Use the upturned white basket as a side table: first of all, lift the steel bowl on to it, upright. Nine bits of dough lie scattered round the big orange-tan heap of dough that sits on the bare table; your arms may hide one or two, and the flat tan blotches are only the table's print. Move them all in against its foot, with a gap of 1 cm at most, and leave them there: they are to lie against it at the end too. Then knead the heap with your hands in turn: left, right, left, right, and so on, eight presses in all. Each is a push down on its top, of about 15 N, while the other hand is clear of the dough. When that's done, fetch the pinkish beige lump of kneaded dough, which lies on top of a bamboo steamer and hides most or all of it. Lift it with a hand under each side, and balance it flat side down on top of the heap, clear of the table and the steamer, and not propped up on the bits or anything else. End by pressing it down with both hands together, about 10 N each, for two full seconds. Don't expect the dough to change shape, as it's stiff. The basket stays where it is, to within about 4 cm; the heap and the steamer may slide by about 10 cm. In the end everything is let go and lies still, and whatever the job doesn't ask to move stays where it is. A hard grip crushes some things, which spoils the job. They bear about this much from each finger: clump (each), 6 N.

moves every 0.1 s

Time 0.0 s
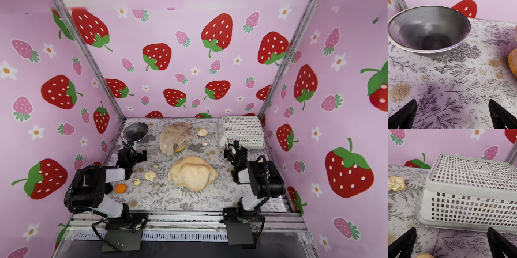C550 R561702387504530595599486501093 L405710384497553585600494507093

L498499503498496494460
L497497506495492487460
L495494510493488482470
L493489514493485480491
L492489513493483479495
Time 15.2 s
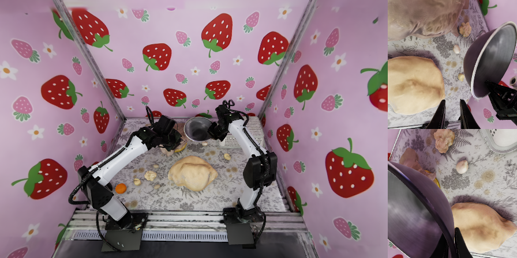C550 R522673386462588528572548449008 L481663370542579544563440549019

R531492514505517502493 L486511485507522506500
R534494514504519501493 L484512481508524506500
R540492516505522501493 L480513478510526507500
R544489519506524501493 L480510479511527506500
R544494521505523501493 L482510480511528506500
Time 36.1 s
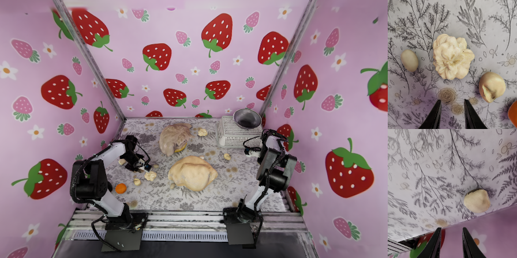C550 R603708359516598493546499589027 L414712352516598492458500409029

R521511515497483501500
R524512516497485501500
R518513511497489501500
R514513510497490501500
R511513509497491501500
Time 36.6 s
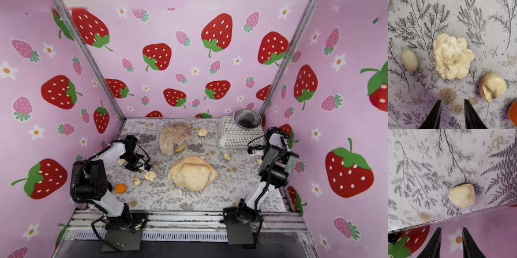C550 R609708364518598495532499595027 L414712352516598493458500409029

R512513509498492501500
R512513508498493501500
R511514507497493501500
R510514508498494502500
R509514507498494502500
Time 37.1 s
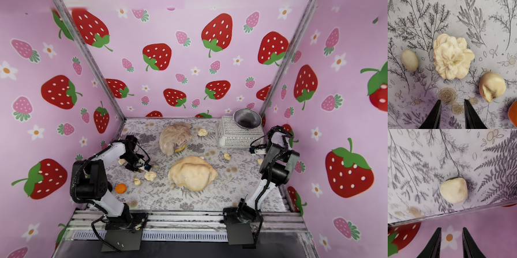C550 R613707367519598496525499597027 L414712352516598493458500409029

R509514506498495502500
R506514505498496502500
R504515505498497502500
R502515503498498502500
R501515502498498502500
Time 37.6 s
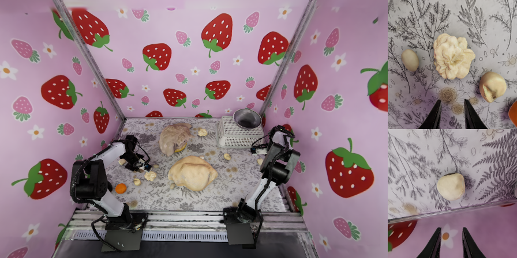C550 R615707368519598497522499597027 L414712352516598493458500409029

R501514502498499502500
R501515502498499502500
R501513502
R501507502
R501502502
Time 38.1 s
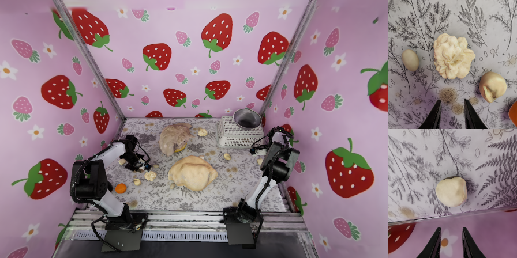C550 R615711368518598495521502598027 L414712352516598493458500409029

hold
hold
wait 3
R501512498 L501503500501499501500
R502524497499500500500 L501506501
R501531496 L500513502503498504510
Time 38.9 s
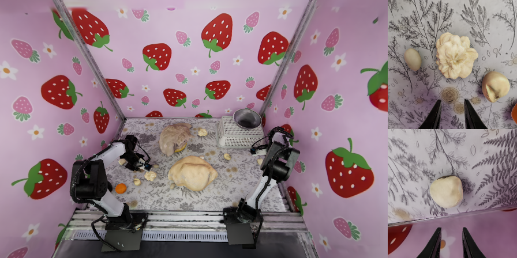C550 R616714369518598496521500598027 L414712353516599495458502409032

R498534493497500501500 L498519501503498507510
R496528494 L497524498503498509500
R495522497499502500500 L497524498503498510495
R490510500501502500500 L496523497502498510495
R484500503503501500500 L496522497502498509500
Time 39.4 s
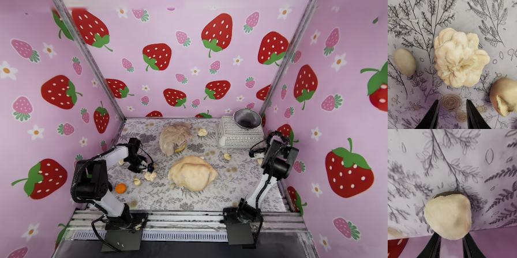C550 R616721368518598495522501598027 L415718354510599499459503409035

R477498502503500502500 L497519496502498508500
R470498502502498504500 L498516495502498508500
R464496499501495506500 L504509495502498505500
R459496496500492508500 L509504494503498502500
R456495494500491509500 L512503487499499499500
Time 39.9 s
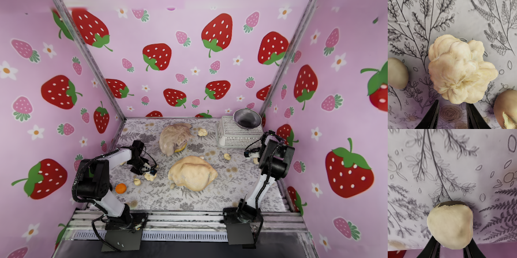C550 R606722370513599497516501599027 L417722353507600501459503409035

R454495492500491511500 L514503480496499497500
R455495491500491511500 L515504478493498493500
R455495491500492511500 L518507475490497490500
R455496490500492511500 L521506474488496486500
R454496489500493512500 L523505473487496484500
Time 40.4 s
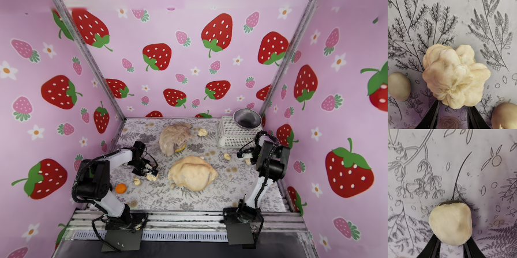C550 R592722370502600498505502600027 L421723350514599498460504408035

R453495487500493514500 L523504475488494483500
R453495487500494516500 L523504476488493482500
R453494486499494518500 L522500481492492482500
R452494486499495520500 L521495486495491482500
R452495484498495521500 L521495487495489482500
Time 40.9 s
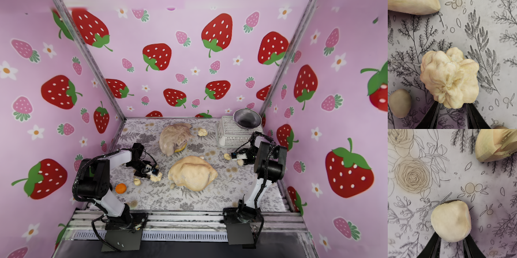C550 R578722369485599499498501600027 L428723347533594492468504405035

R451496482498496522500 L522495487495488482500
R451498481496497523500 L521494488496487483500
R450500480495498523500 L521494489497486483500
R453495485498499522500 L520494490498485483500
R455492489501501520500 L519494492498484483500
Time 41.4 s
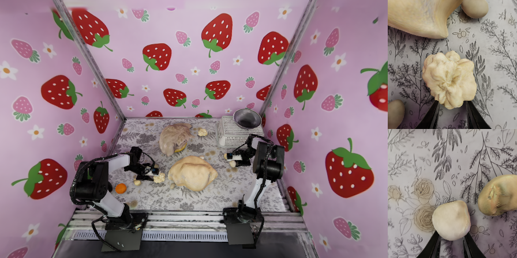C550 R564722366463593497494501600027 L433723343550586495483504401035

R456492489500502517500 L518495494499485484500
R457493490500503514500 L518495495499485485500
R456492491500503512500 L518495495500486486500
R457493490500504512500 L518495495500487486500
R458493490500505512500 L517495496500488487500
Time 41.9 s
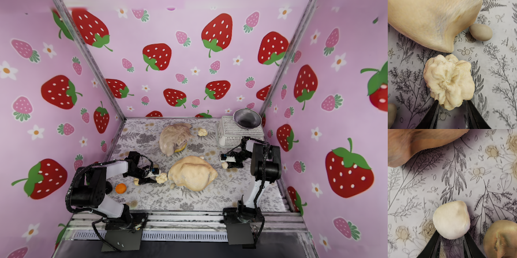C550 R550722364451587497494500600027 L438722340562578503501504400035

R458493490500506511500 L517495496501488487500
R459493491500506511500 L517495497501488487500
R460493491500506511500 L516495498502488487500
R466493492499506510500 L516496497501489488500
R470493492499506509500 L517497494501491488500
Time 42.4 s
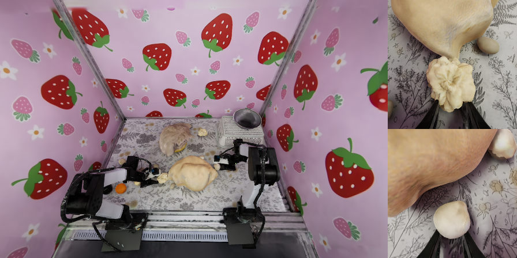C550 R538723361445583499497500600027 L440723340567572515518504402035

R474493493499505508500 L516498492500495490500
R477494492499505507500 L515499491499499493500
R482494492499503506500 L514499489498502494509
R487495491499502505500 L513498488497503494509
R491492494500501504516 L513495491499504494506
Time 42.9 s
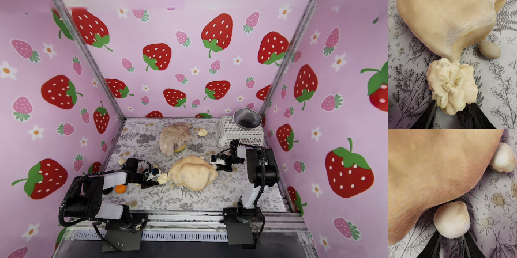C550 R533723360442582500500500600031 L441723339568571518523503403042

R493489496500500504516 L511491497501504493500
R494486495500500506509 L509488495501504492500
R494484493499499507500 L508486494501505491500
R497485494499499507500 L505486493501504491500
R500486495500499507500 L504487492500504492500
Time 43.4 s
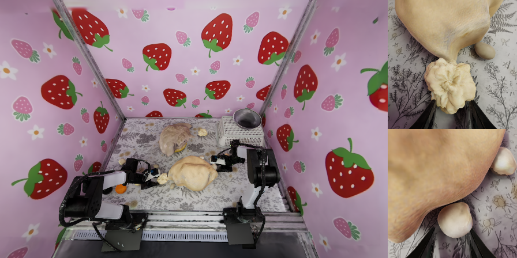C550 R533721359440580499500501600042 L441722338571569516522500402043

R503487497500500507500 L502489492500503493500
R503489496500499506500 L499491494500503495500
R500490496500499506500 L498493497501502496500
R498492497500499505500 L499494500502501498500
R497494497499500504500 L501496501503501498500
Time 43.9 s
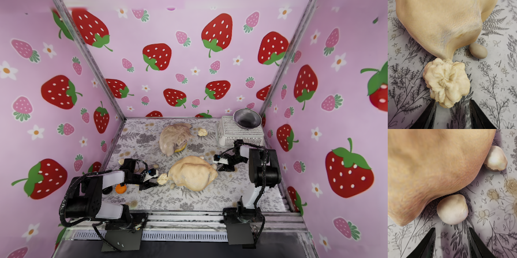C550 R536720360439579500500500600042 L440721336573567514521498402043

R496494497499500503500 L502496501
R495495497499500503500 L502496501
R495495496499500503500 L502496501
R495495496499500503500 L502496501
R495495496499500503500 L502496501
R495496496499500503500 L502496501
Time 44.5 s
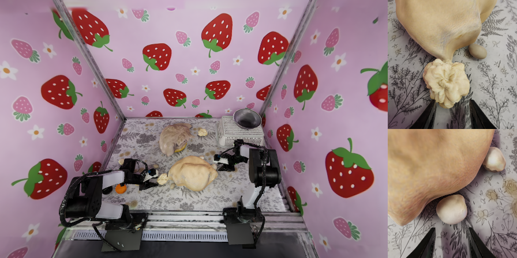C550 R536719360438578500500500600042 L440720336574566514520498402043

R496496497499501503500 L501497501
R498497497 L501498501
R499498498
R499499498
R499500497
